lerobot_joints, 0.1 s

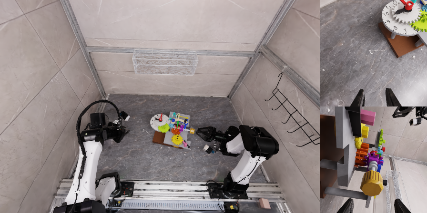R joints -7 109 21 85 -81 -104, 299 -177 133, 28 96 -1, -19 6 98, 54. L joints 12 55 51 -53 33 39, 250 262 213, 56 -44 -70, -61 -79 1, 28. Camera -119 83 849, 65 -1 -76, 1 -100 3
{"right_j1.pos": -6.9, "right_j2.pos": 108.6, "right_j3.pos": 21.3, "right_j4.pos": 84.9, "right_j5.pos": -81.4, "right_j6.pos": -103.6, "right_grip.pos": 57, "left_j1.pos": 11.9, "left_j2.pos": 54.7, "left_j3.pos": 50.9, "left_j4.pos": -52.8, "left_j5.pos": 32.8, "left_j6.pos": 38.7, "left_grip.pos": 30}

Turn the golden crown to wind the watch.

{"right_j1.pos": -3.8, "right_j2.pos": 108.9, "right_j3.pos": 23.5, "right_j4.pos": 79.4, "right_j5.pos": -81.6, "right_j6.pos": -113.6, "right_grip.pos": 57, "left_j1.pos": 11.6, "left_j2.pos": 54.9, "left_j3.pos": 52.0, "left_j4.pos": -51.6, "left_j5.pos": 33.6, "left_j6.pos": 38.4, "left_grip.pos": 30}
